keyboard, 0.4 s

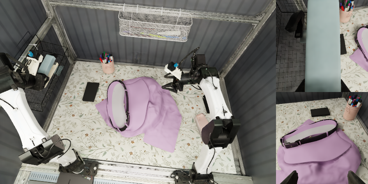R 162 687 499, -81 54 22, 27 1 96, 69. L -410 584 436, 5 73 69, 97 13 -20, 39. Camera 971, 2 85 53, 100 -3 0

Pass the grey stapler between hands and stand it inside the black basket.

L> a30 f42 w6 k3 e2 j4 x10
